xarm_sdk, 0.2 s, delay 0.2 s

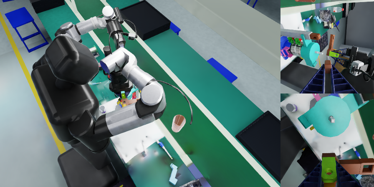R 243 -40 354, 3 0 -100, 89 -46 3, 24. L 373 153 416, -13 -90 -41, -6 -41 91, 12. Camera 26 -536 1228, 29 45 -84, 83 -55 0
right.set_servo_cartesian([243.2, -39.8, 353.6, 178.3, -0.7, 62.3])
right.set_gripper_position(196)
left.set_servo_cartesian([373.0, 152.8, 416.2, 114.2, 0.1, -8.0])
left.set_gripper_position(97)

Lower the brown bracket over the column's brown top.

right.set_servo_cartesian([246.7, -6.3, 404.7, 178.9, 0.1, 78.9])
right.set_gripper_position(67)
left.set_servo_cartesian([372.7, 152.7, 416.0, 114.2, 0.2, -8.0])
left.set_gripper_position(0)
